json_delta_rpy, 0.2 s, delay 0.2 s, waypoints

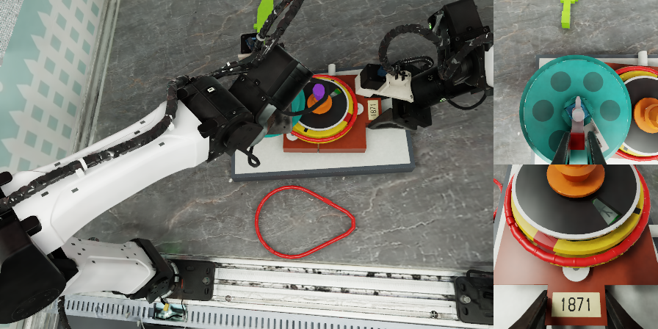R 322 -86 50, -1 71 -71, 100 2 0, 50. L 292 107 135, 54 3 -84, 5 -100 0, 12. Camera -1 3 712, 31 21 -93, 7 -98 -20

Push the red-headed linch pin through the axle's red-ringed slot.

{"right": {"position": {"x": -2.7, "y": 0.9, "z": -0.2}, "rotation": {"roll": 0.5, "pitch": 0.4, "yaw": 0.1}, "grip": 0.10}, "left": {"position": {"x": -11.5, "y": 1.7, "z": -8.7}, "rotation": {"roll": 0.3, "pitch": 3.2, "yaw": -1.3}, "grip": 0.00}}
